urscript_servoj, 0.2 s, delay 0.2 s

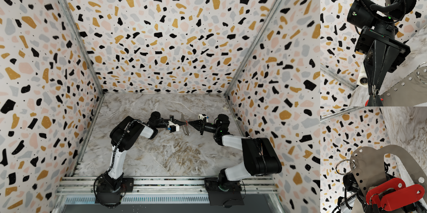R joints 2 86 28 43 -66 94, 312 -136 175, 35 93 -10, -30 1 -95, 2. L joints -37 119 55 69 55 43, 303 -92 182, -3 -100 6, -67 -3 -74, 2. Camera -144 77 874, 64 -3 -76, -1 -100 3
servoj([0.0427, 1.4977, 0.4953, 0.7462, -1.1562, 1.6325]) # right
rq_move(251) # right
servoj([-0.6460, 2.0722, 0.9663, 1.2004, 0.9584, 0.7582]) # left
rq_move(251) # left

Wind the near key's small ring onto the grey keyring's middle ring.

servoj([0.0325, 1.5671, 0.5400, 0.8125, -1.2734, 1.6467]) # right
rq_move(255) # right
servoj([-0.6233, 2.1082, 1.0082, 1.2462, 1.0493, 0.7076]) # left
rq_move(255) # left
